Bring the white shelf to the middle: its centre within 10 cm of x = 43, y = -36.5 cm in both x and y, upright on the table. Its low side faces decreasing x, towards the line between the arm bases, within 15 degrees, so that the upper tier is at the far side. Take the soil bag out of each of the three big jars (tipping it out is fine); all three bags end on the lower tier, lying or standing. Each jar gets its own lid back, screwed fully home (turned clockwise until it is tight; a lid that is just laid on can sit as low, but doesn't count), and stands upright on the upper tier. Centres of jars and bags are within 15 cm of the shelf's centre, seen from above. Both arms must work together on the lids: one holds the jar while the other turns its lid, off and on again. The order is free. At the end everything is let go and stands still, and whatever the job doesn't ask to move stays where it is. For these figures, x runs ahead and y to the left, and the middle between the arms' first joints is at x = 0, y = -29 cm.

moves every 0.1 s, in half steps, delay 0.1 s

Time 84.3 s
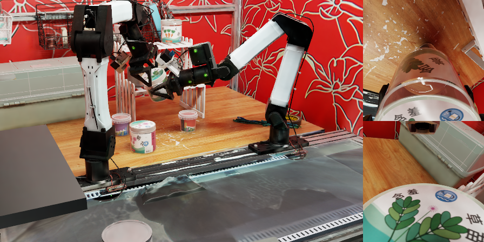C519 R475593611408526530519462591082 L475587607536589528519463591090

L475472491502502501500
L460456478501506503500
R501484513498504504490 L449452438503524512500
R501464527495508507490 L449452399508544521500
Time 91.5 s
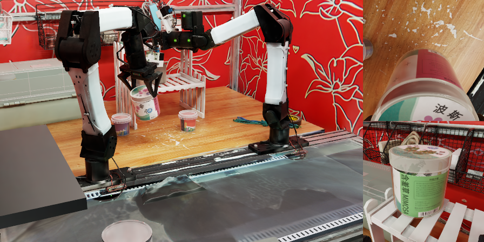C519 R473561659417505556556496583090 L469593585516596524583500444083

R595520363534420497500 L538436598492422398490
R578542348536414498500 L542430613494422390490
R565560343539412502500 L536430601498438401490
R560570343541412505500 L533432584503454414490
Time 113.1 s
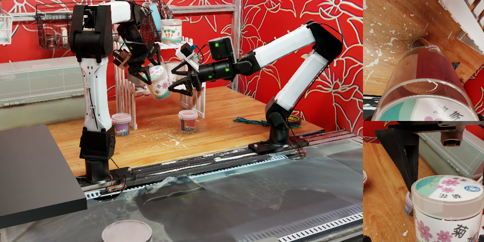C519 R489589602406526523513464592091 L476586609541586531531455584083

R492496523507512499500 L490504489484476502490
R495486515507506503500 L493502490488484503490
R495480511507504505500 L495502491489488504490
R496480509507502505500 L497502492492490503490
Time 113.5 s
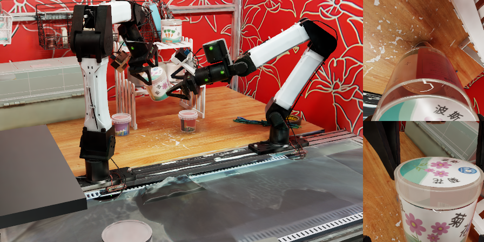C519 R488592605409531529517463591091 L475587608538588530521460589083

R496480509507502505500 L498502495494494504490
R495480507507502505500 L498504495495496502490
R496482505505502504500
R496486505505502502500
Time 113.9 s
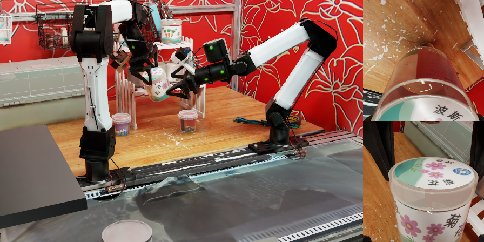C519 R488591606409530530518463591091 L475587607536589529519463591083

R498492504
hold
hold
hold
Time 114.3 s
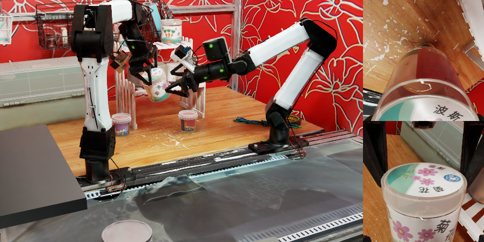C519 R488589606409528531519461590091 L474587607536589528518464591083

hold
R490504502499498502500
R481506505
R461508509498496505500
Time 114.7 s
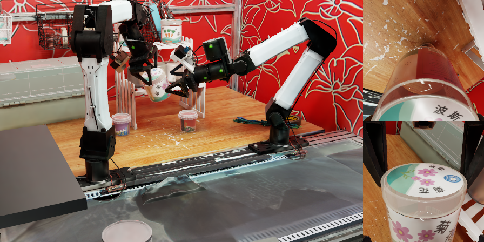C519 R487590606409528531519461590091 L474587607536589528518464591083

R446508513499496508500
R441502515499496508500
R444498513499496508500
R459488508500496511500
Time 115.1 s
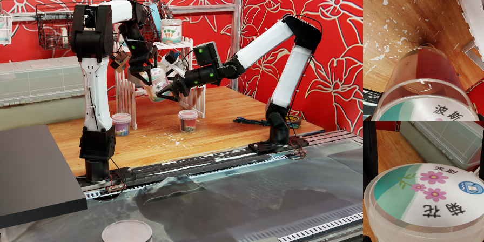C519 R480594609410530531519461590091 L474587607536589528518464591083

R472488505500496509500
R487492501499496506500
R492494499
R496496498
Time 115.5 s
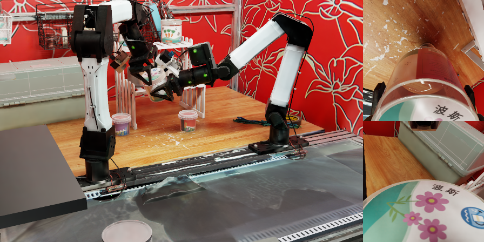C519 R475593610409527531519461590091 L474587607536589528518464591083

R497498497
hold
hold
hold
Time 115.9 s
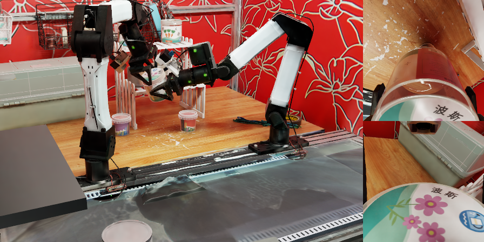C519 R475593610408526531519462590091 L474587607536589528518464591083

hold
hold
hold
R500500500500500500479
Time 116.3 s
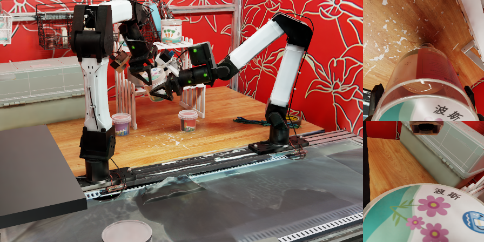C519 R475593610408526530518462591091 L474587607536589528518463591083

R501500503500502500479
R500500500500500500488
R501502498500500500489
R501500498500500500489
L499498502502500501514
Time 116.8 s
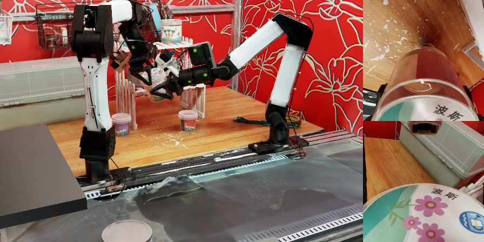C519 R475593610408526530519462590082 L474587607536589528518464591083

L499500502502500501509
L500500500500500500507
L501500498
hold
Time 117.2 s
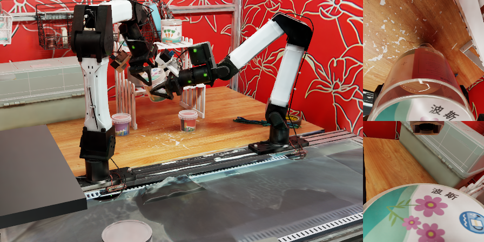C519 R475593610408526530519462590082 L475587608536589529518463591090

L500502496
L492494494
L486486492
R501500503 L462458481502508505500
R500500504 L441436470506514511500
R502480529498512505490 L420416443517538531500
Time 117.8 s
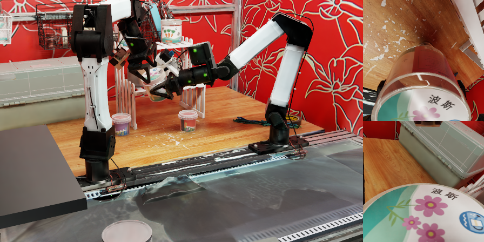C519 R475593610408526530519462590082 L472583607535589530521462590090

R503460554496524509490 L413412416527562549500
R506426595492542518490 L413426394529586568500
R511400623490556524490 L410438392530598581500
R522388639487566529490 L413468414526604590500
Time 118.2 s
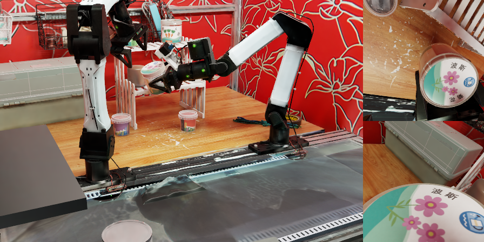C519 R475585619411521540531464588082 L461568600526589536553455572090

R528388639484570530490 L417494435519608596500
R532394635483574534490 L428514460512598591500
R536396632482576536490 L438526477508588582500
R534406626482574536490 L455522487503560558500
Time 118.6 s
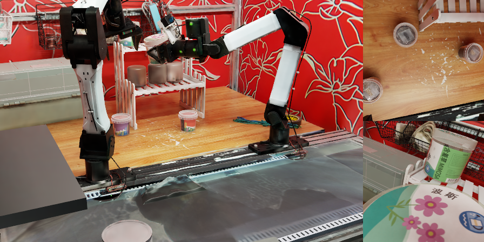C519 R477564639426507567564478573082 L451565591507591540593480531090

R530412625484572537490 L471512496503540538500
R510448627486554527490 L485502500504522521500
R490480627489538515490 L492500499503512512500
R476518614490520502490 L495500498504506506500
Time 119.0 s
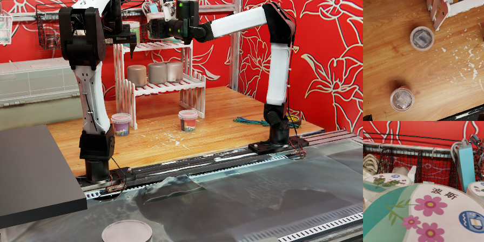C519 R478547659450498587587496550082 L447567590498592540599498510090

R469534596492510499490 L495502498
R475536557495502498490 L495500496
R482530531
R489514510
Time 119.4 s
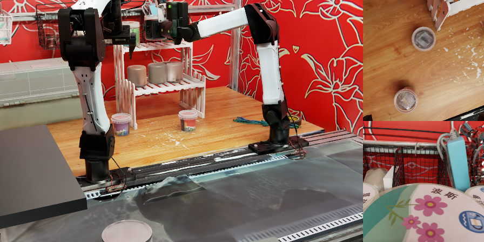C519 R474552674458501591591497542082 L447567590497591541600500507090

R494502504
R498498505
R498500505
R498500505
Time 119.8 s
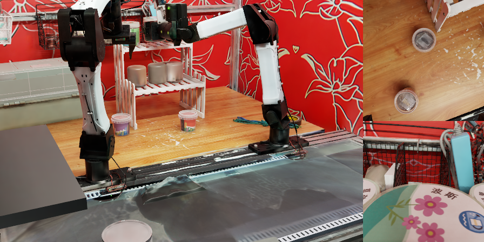C519 R473553675457502590590497543082 L446567590497591541600500507090

R498500505
R498500504
hold
hold
hold
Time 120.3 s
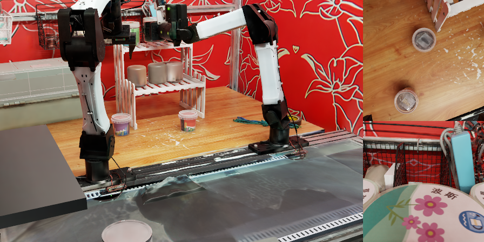C519 R473553675457502590590498544082 L446567590497591541600500507090

hold
hold
hold
hold
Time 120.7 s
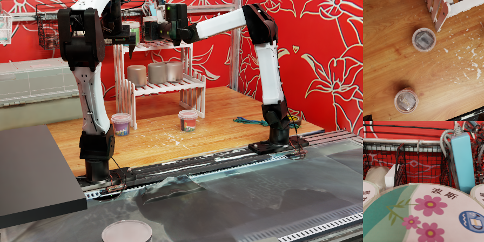C519 R473553675456501590590498544082 L446567590497591541600500507090

hold
R501508498
R501512498
R503522497
R504536495497500497490
R502542495495500496490
R502540496496500494490
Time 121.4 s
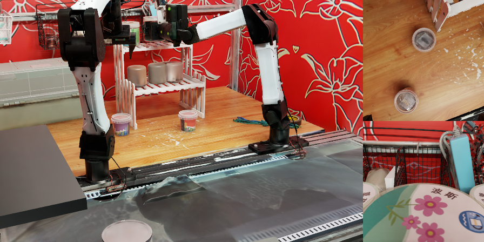C519 R473553675456500590590499544082 L446567590497591541600500507090

R502528496
R502526496
R502526496497500497514
R502528496498500495510
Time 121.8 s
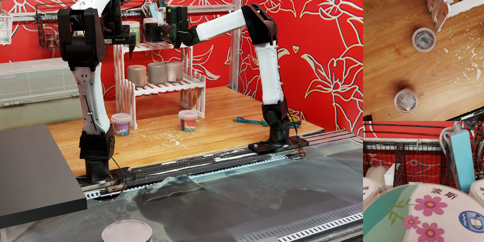C519 R473554675456500590590499544082 L446567590497591541600500508090

R502528496498500495508
R502530496496500494500
R502526496496500494500
R501514498
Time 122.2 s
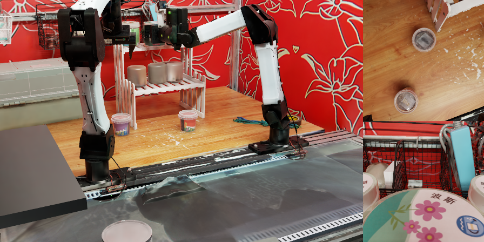C519 R474556675456501590590499544090 L446567590497591541600500508090

R502508495
R504504491
R514498469
R524488450
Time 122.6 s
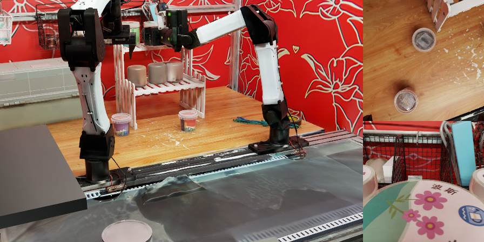C519 R474559675456502590590498544090 L446567590497591541600500508090

R542470416
R557446392504502506500
R570436382503504508500
R573442384502506505500
